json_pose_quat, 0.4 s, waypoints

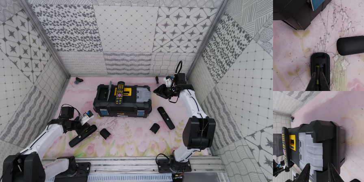R 411 -221 213, 42 63 -65, -4 -70 -71, 30. L 244 248 73, 31 -37 -88, -77 -64 0, 3. Camera -86 -51 896, 60 -4 -80, -3 -100 2
{"right": {"position": [0.411, -0.221, 0.213], "rotation": [0.372, -0.903, 0.101, -0.190], "gripper": 0.030}, "left": {"position": [0.244, 0.248, 0.073], "rotation": [0.107, 0.878, -0.408, 0.225], "gripper": 0.003}}

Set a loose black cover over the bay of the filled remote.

{"right": {"position": [0.410, -0.223, 0.212], "rotation": [0.369, -0.904, 0.099, -0.193], "gripper": 0.034}, "left": {"position": [0.243, 0.248, 0.072], "rotation": [0.108, 0.878, -0.409, 0.223], "gripper": 0.043}}
